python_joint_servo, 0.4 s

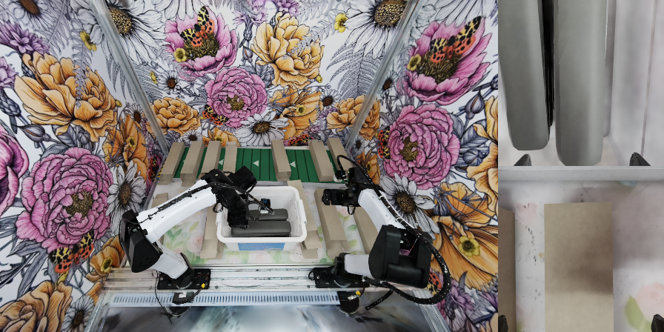R joints -13 74 48 -41 -11 -8, 289 -334 101, 44 10 -89, 0 -99 -11, 94. L joints -50 83 80 -74 11 38, 161 62 184, -1 -27 -96, -100 0 1, 67. Camera -176 30 853, 67 2 -74, 0 -100 -3
right.servo_j([-0.218, 1.285, 0.843, -0.711, -0.188, -0.137])
right.gripper.move(0.094)
left.servo_j([-0.867, 1.456, 1.389, -1.288, 0.191, 0.667])
left.gripper.move(0.067)

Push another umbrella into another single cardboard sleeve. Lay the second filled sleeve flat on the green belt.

right.servo_j([-0.186, 1.349, 0.653, -0.441, -0.167, -0.094])
right.gripper.move(0.095)
left.servo_j([-0.861, 1.429, 1.128, -0.993, 0.213, 0.665])
left.gripper.move(0.066)
